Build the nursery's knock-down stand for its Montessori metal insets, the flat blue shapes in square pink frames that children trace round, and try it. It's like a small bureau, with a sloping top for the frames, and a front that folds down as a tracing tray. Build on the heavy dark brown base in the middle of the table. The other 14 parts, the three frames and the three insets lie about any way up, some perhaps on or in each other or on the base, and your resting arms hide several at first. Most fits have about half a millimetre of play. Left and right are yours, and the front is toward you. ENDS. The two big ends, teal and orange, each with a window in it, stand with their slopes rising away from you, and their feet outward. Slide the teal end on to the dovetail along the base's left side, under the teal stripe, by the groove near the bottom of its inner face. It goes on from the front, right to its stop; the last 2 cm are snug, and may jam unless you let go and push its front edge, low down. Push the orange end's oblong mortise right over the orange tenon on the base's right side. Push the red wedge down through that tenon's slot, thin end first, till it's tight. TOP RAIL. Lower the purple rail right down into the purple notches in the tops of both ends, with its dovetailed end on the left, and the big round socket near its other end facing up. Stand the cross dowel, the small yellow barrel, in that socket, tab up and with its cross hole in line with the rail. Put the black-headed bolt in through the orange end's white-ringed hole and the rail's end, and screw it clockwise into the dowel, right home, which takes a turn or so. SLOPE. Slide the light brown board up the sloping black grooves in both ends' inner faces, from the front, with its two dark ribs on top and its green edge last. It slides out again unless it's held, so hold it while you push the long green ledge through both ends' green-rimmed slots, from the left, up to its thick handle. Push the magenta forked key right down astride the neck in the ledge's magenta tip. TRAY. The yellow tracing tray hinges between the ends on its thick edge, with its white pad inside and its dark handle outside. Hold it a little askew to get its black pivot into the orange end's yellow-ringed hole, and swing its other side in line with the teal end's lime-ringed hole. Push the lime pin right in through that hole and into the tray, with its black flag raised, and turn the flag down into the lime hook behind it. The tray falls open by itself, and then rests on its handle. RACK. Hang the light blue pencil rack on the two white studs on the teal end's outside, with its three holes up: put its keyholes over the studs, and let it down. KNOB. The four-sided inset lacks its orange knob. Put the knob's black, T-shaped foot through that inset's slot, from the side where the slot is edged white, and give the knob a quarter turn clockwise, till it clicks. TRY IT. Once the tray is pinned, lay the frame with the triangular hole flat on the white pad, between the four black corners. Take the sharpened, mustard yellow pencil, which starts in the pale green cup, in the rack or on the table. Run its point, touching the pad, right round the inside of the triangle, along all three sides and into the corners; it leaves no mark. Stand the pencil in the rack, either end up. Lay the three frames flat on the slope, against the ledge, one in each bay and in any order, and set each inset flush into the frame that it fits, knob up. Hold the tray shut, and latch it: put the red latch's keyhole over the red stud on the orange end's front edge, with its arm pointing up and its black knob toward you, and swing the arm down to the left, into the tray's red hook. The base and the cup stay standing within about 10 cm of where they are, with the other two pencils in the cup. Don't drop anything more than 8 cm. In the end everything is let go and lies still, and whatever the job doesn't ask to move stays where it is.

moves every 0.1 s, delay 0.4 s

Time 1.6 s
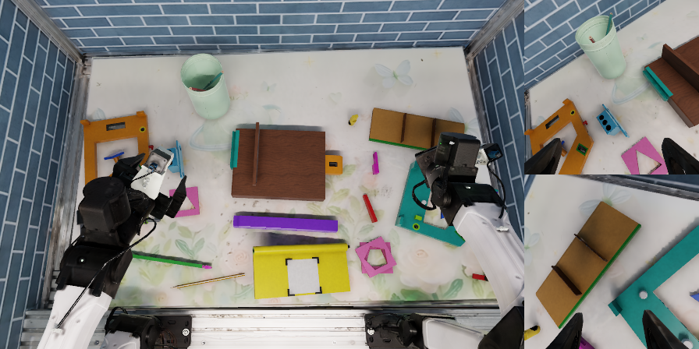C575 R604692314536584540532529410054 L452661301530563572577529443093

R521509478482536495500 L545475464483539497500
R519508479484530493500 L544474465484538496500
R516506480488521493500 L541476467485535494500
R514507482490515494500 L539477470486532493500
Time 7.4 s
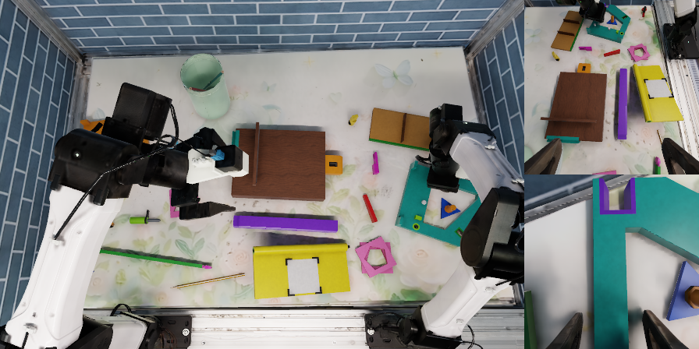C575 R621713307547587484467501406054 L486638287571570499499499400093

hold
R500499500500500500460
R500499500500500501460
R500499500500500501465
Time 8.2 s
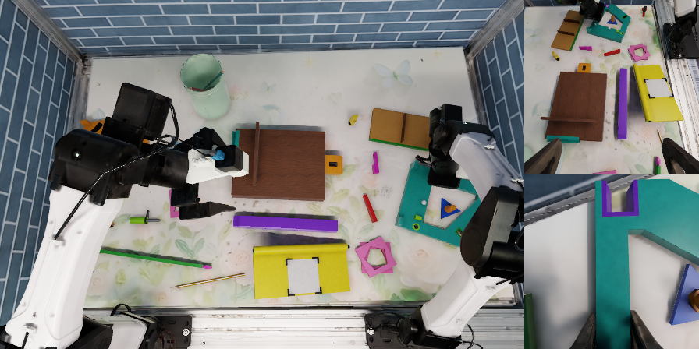C575 R621713307548586485467502406028 L486638288571570499499500400093

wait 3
R502480499499499500490 L500500500500500500462
R504461498499498499490 L500500500500500500462
R491448499499492502490 L500500500500500500480
R477439502500486506490
R465445494498477508490
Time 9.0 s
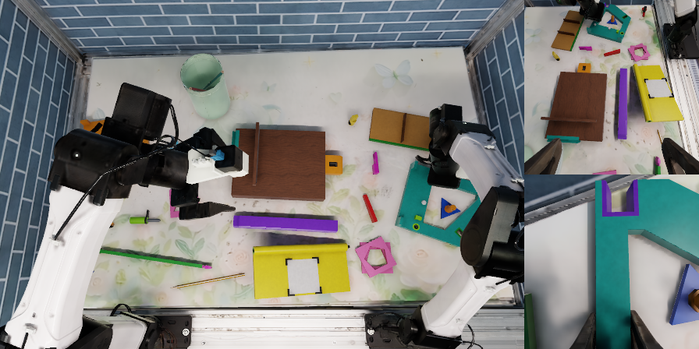C575 R621713307548586484467501406028 L486638287571570499499500400075

R457457486494470510490
R456468480492465510490
R458475477492464510490
R459476479493462509490
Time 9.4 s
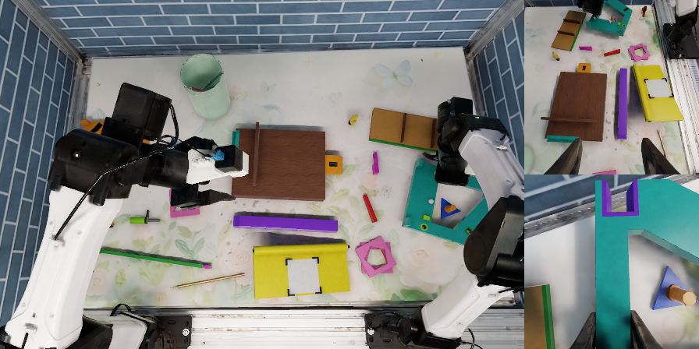C575 R616698307545589490479500402028 L486638287571570499499500400055

R457475481496461509490
R455475482497460509490
R455477482497459508490
R455479483497459508490
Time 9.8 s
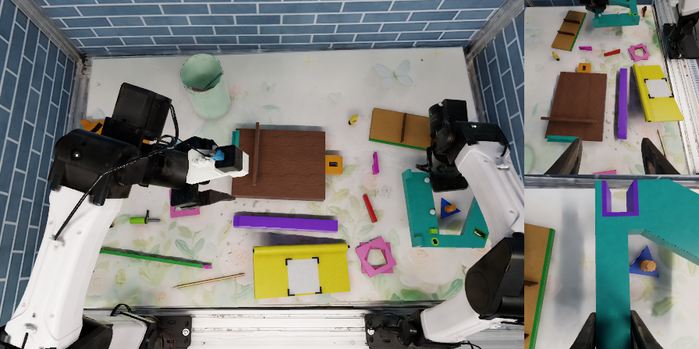C575 R603691301538593498514492401028 L486638287571570499499500400055

R455480483498459507490
R455480484499459507490
R455480483499459507490
R455479484500459507490
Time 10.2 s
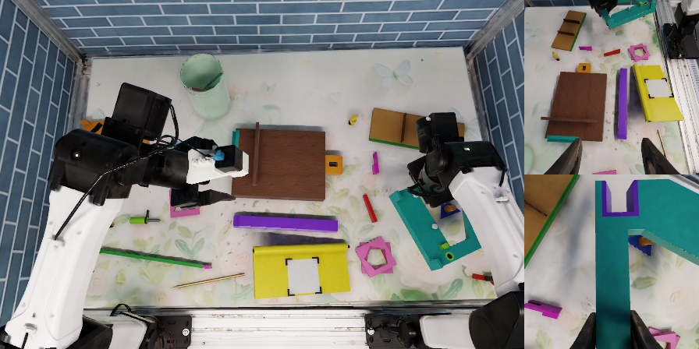C575 R588684295528596509552492415028 L486638287571570499499500400055

R455479484501459506490
R455479483502459506490
R455478482502459506490
R456477481503460507490
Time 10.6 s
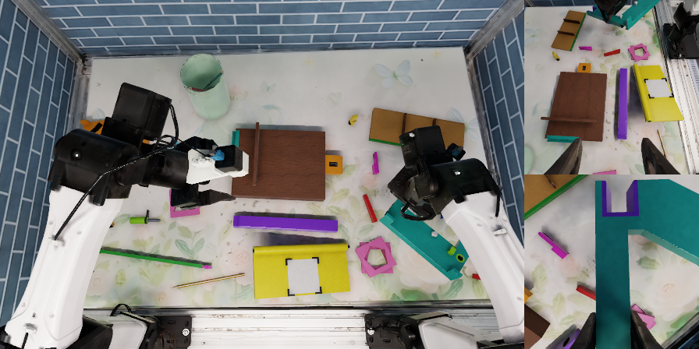C575 R574678289516597516582496443028 L486638287571570499499500400055

R456476481504460507490
R456474482505459507490
R455472483507459508490
R454469484508459509490
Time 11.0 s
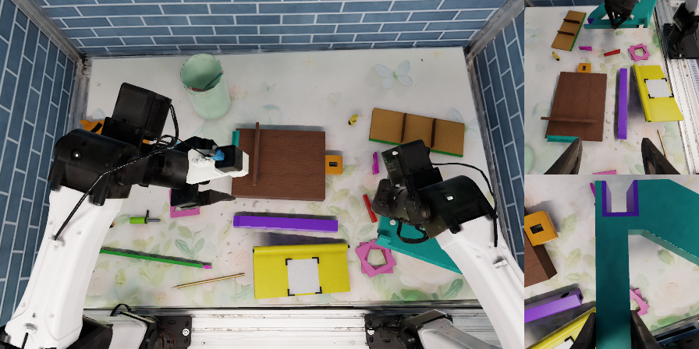C575 R562674282505598518597499476028 L486638287571570499499500400055

R454467485509459510490
R454466484510459510490
R454466484511459511490
R454466483511459511490
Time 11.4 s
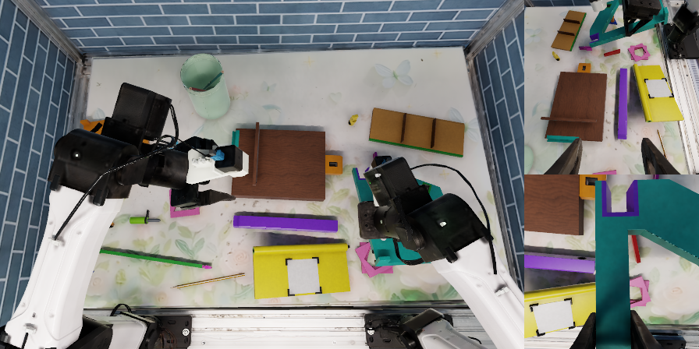C575 R549668273491598517598505521028 L486638287571570499499500400055

R453465483512459512490
R452465483513459513490 L506495499499499500500
R451465483513459514490 L512491499498500499500
R450464483513459515490 L524482499497499497500
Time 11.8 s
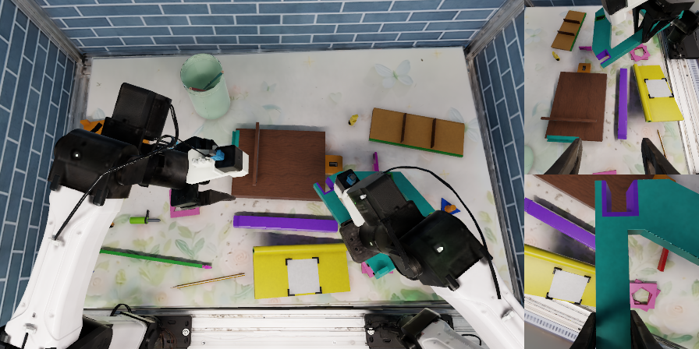C575 R539663266480597515584509554028 L486638287571570499499500400055

R448463483513459515490 L533477501496499496500
R449465483513461515490 L539487505493497497500
R451468483512463515490 L542498509491496498500
R458471485511469514490 L534512509496497501500
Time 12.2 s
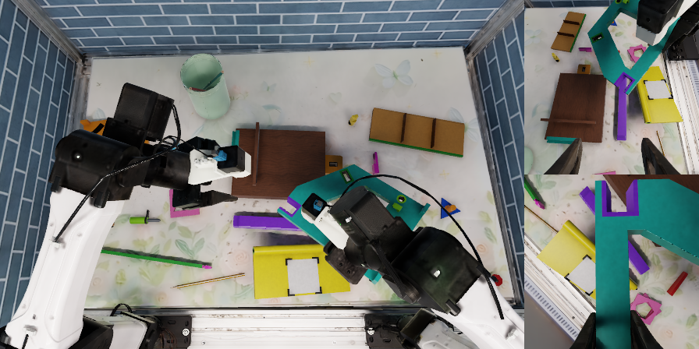C575 R528656259468594511556509583028 L489635287572570500498501400055

R462471488510474514490 L527517510503498504500
R468474491508480514490 L518517509504499503500
R472476493507484513490 L514514508503499502500
R477481494505488511490 L510509507
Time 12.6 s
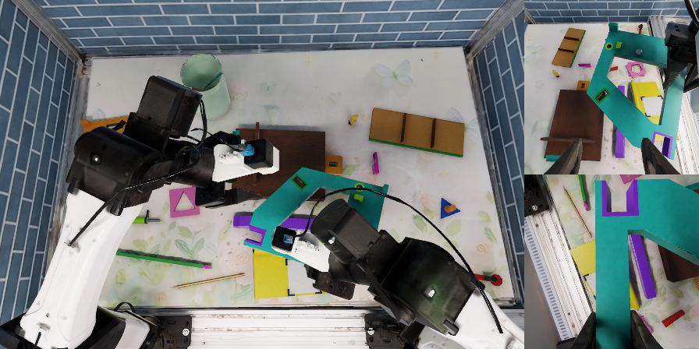C575 R518650252459591504522505597028 L501631286574567497498498400055

R478483494504490510490 L508506506
R480485495503492509490 L508505504
R481486496502493509490 L506502503
R482485499503495510490 L505500502
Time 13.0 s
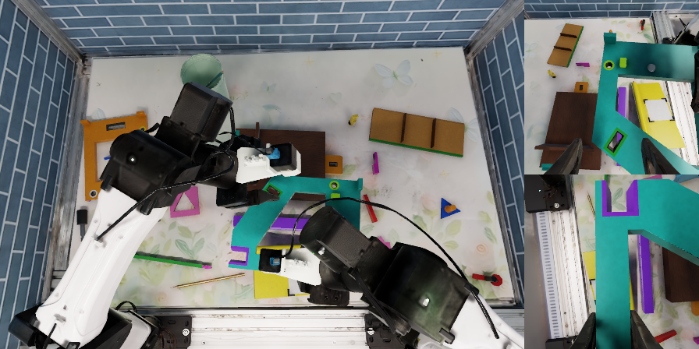C575 R514648249456590501507503600028 L505636287571570498498499400055

R482483500503496510490 L504498501
R482483501503496511490 L503497501
R482483501503496511490 L502498501
R482483501504496511490 L502498501
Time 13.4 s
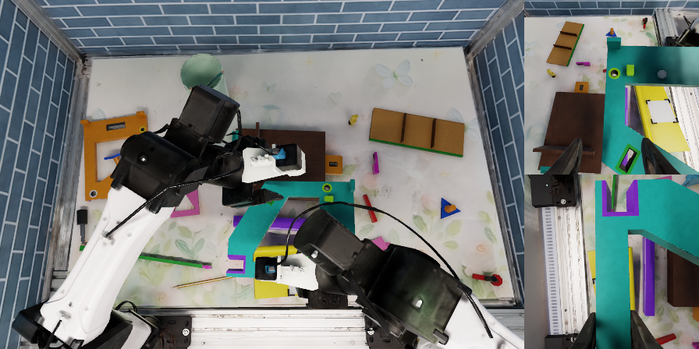C575 R514649248457590498503504600028 L507639288571570498499499400055

R483484502504497510490 L502498501
R485486503504498508490 L502498501
R490490503503499506490 L501499501
R495495503502500504490
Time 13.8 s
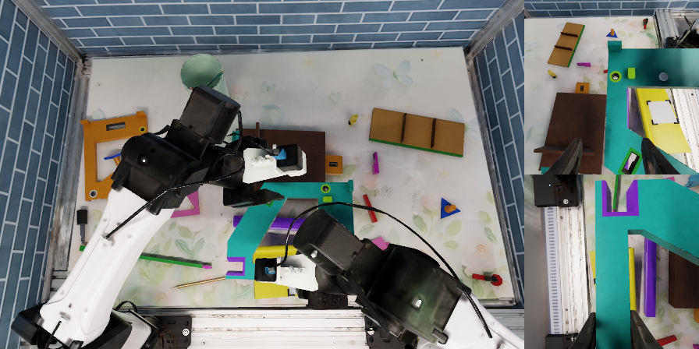C575 R513648247456590497501504600028 L507638288571570499499500400055

R498499502
hold
R502501500
R503502499
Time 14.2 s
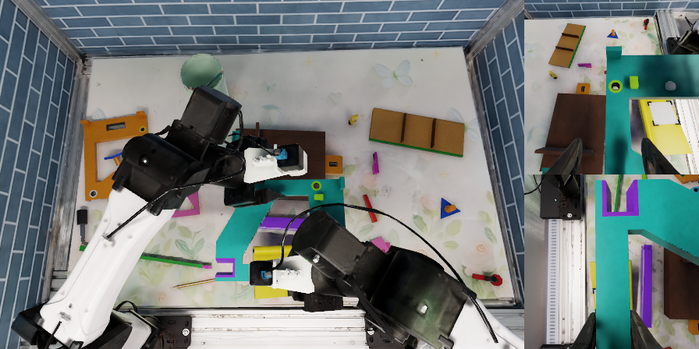C575 R509645248449586499499501600028 L507638288572570499499500400055

R503502499
R503502499
R502502499
hold
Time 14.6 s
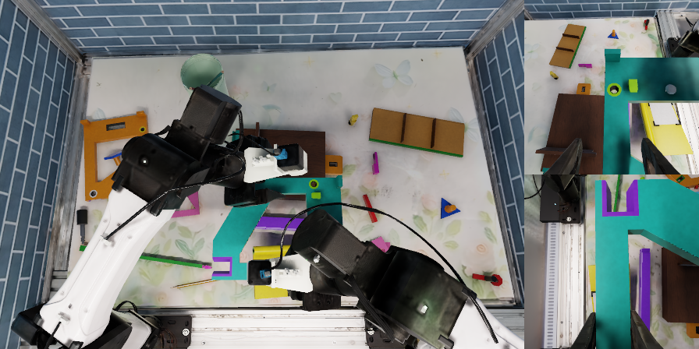C575 R509645248449586499499500600028 L507638288572570500499501400055

hold
hold
hold
L504503500
L509507500500499501500
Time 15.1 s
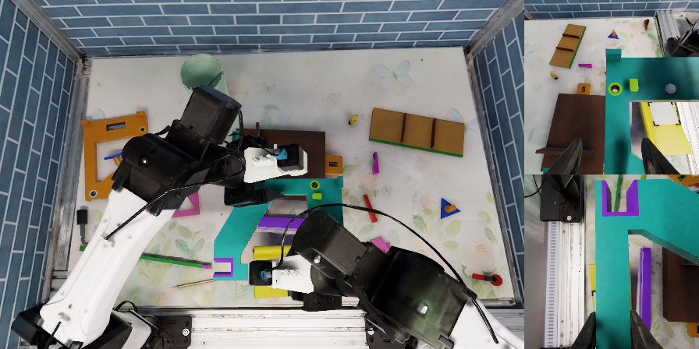C575 R509645248449586499499501600028 L507638288572570500499501400055

L512511498
L515512497
L514512499
L514510502
L512509503
L510507503501499500500
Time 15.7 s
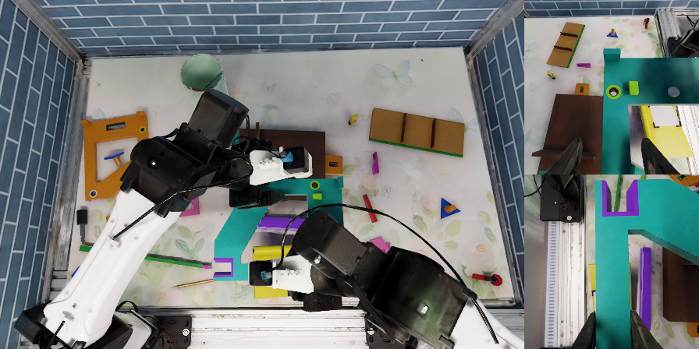C575 R509645248449586499499501600028 L510641287571571499499499400055

L507504502
L505503502
L504503501
L503503501
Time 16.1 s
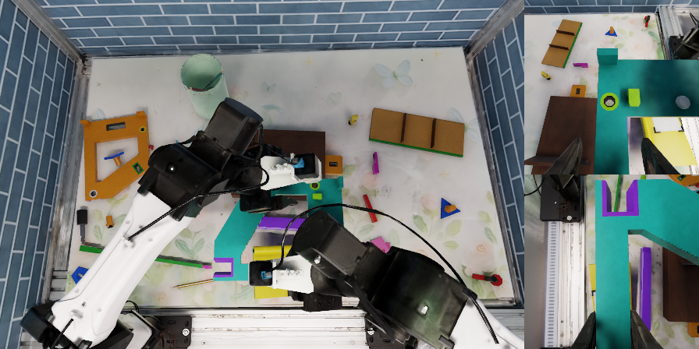C575 R509645248449586499499501600028 L514645286570571499499500400055

L502502501
L502502501
L502502501
L502502500
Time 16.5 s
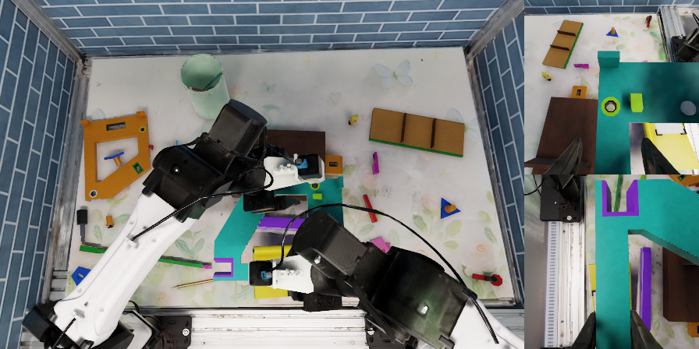C575 R509645248449586499499501600028 L514645287570571500500500400055

L501502500
L501502500
hold
hold
L500501500499500500460
